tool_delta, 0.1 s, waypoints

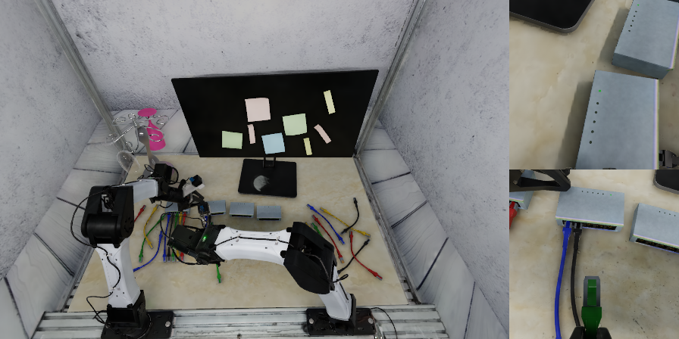R -148 752 392, -8 72 69, 98 -7 19, 6. L -223 821 571, 75 63 22, 29 -1 -96, 14. Camera 877, 0 74 67, 100 1 0

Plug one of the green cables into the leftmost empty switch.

R508489517504507506494 L500501500499500501499
